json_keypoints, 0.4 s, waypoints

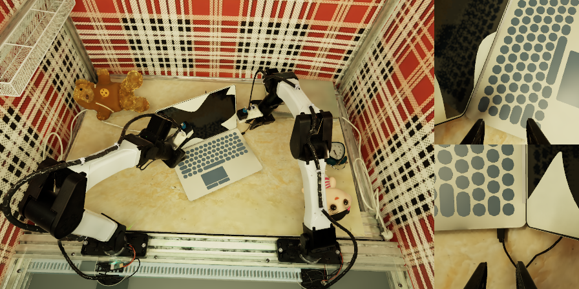R 463 -134 64, -8 42 -90, 89 44 13, 29. L 298 129 92, 40 -37 -84, -68 -74 0, 40. Camera -161 3 892, 53 -1 -85, 3 -100 3
{"right": {"points": [471.9, -184.9, 172.1, 441.0, -144.9, 60.5, 484.4, -123.2, 67.0]}, "left": {"points": [250.2, 173.8, 192.5, 277.6, 107.1, 91.9, 318.5, 151.6, 91.7]}}

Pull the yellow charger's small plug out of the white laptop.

{"right": {"points": [473.3, -186.0, 162.1, 441.3, -145.4, 51.2, 484.3, -123.7, 57.3]}, "left": {"points": [250.3, 173.7, 192.6, 278.0, 107.3, 92.0, 318.4, 151.3, 91.8]}}
